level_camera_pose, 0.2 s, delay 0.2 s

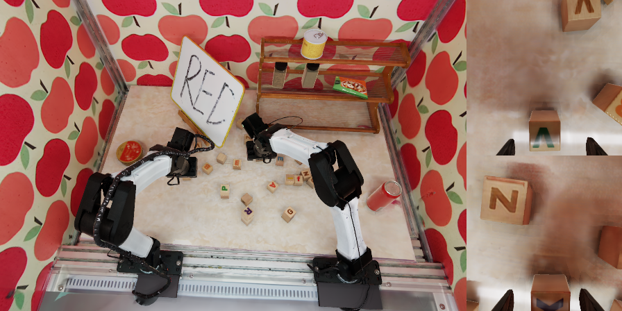R 86 923 549, -4 94 35, 99 1 10, 55. L -181 898 466, 1 94 33, 100 0 -1, 55. Camera 955, -1 86 51, 100 1 0
R521731387496594535599501510055 L455725366501594533600500499055

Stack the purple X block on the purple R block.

R522734387496594533599500511056
